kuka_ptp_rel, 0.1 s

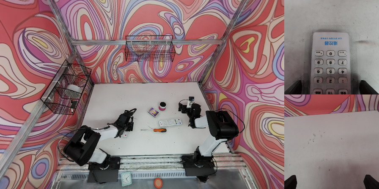R joints -1 100 26 51 -2 4, 415 -310 77, 93 1 -37, -2 -100 -7, 89. L joints -31 81 25 0 -12 -16, 274 178 18, 57 -9 -82, -19 -98 -2, 76. Camera -141 57 891, 64 -1 -77, -2 -100 -1

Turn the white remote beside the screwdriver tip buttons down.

L: PTP_REL {A1 0.00, A2 0.64, A3 -0.27, A4 0.97, A5 0.03, A6 0.02}
L: GRIP(75.9)
